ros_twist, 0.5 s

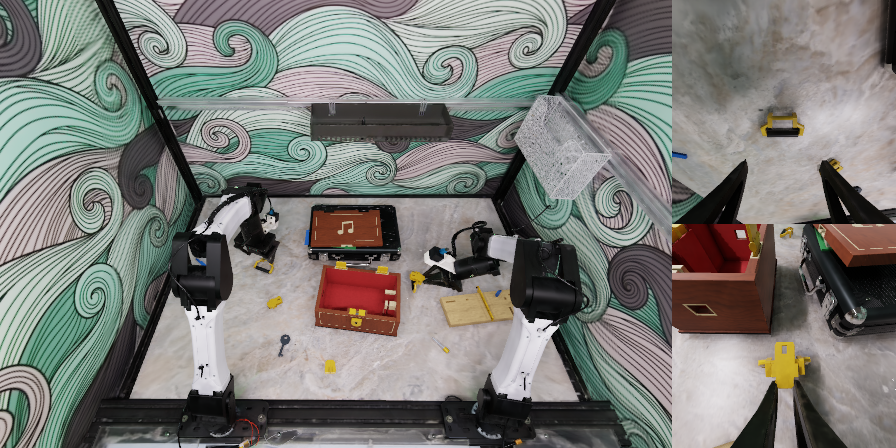R 359 -223 46, 9 79 -61, 99 -11 -1, 17. L 420 275 75, -1 0 -100, -38 -93 0, 74. Camera -139 40 871, 65 1 -76, 0 -100 0

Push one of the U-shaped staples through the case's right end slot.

right_twist: {linear: {x: -0.123, y: 0.010, z: 0.028}, angular: {x: -0.30, y: 0.05, z: 0.01}}
right_gripper: {position: 0.000}
left_twist: {linear: {x: 0.000, y: 0.000, z: 0.000}, angular: {x: 0.00, y: 0.00, z: 0.00}}
left_gripper: {position: 0.074}
